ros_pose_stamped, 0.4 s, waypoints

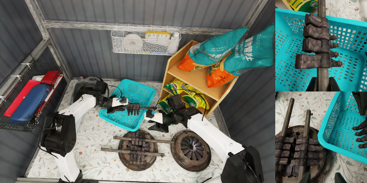R 281 -44 177, 1 73 -68, 100 0 2, 34. L 406 120 132, 17 -74 -65, -98 -4 -21, 16. Camera -47 17 871, 62 2 -78, 6 -100 2
right_pose: {position: {x: 0.2813, y: -0.0444, z: 0.1772}, orientation: {x: -0.644, y: -0.653, z: -0.287, w: 0.276}}
right_gripper: {position: 0.0335}
left_pose: {position: {x: 0.4063, y: 0.1201, z: 0.1315}, orientation: {x: 0.625, y: -0.660, z: 0.360, w: 0.210}}
left_gripper: {position: 0.0156}

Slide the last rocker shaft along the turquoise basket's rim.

right_pose: {position: {x: 0.2843, y: -0.0045, z: 0.1713}, orientation: {x: -0.689, y: -0.622, z: -0.294, w: 0.228}}
left_gripper: {position: 0.0000}
